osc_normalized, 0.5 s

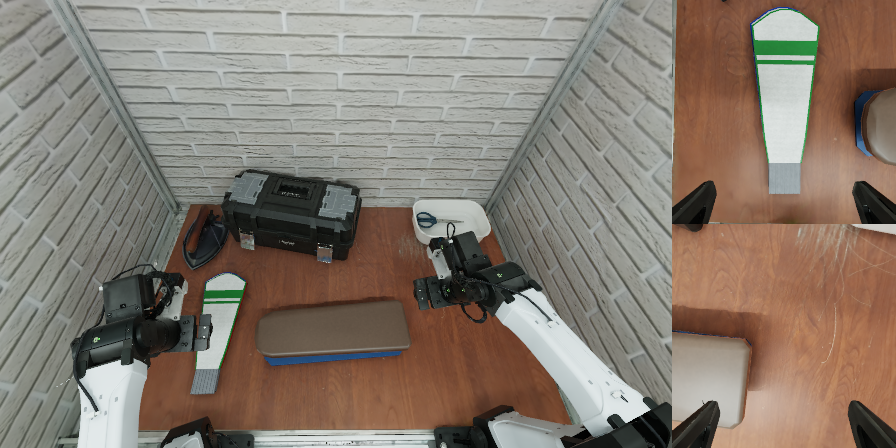R 291 -223 189, 41 7 -91, 17 -99 0, 93. L 209 345 194, 42 0 -91, 1 -100 1, 92. Camera -44 44 864, 63 -4 -78, -3 -100 2

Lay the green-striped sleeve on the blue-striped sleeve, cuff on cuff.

done
